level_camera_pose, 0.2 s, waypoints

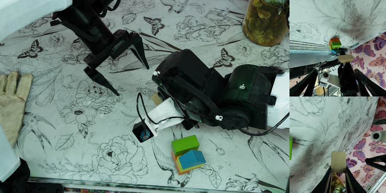R 58 527 351, -28 73 62, -56 -65 52, 29. L -27 507 384, 59 72 -36, 74 -29 61, 85. Camera 701, 1 83 55, 100 -1 0
R514632338472573562444435552029 L493627346559572464574471561085

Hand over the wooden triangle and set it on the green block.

R518634333482586549448450569000 L485629339557572461574474562094
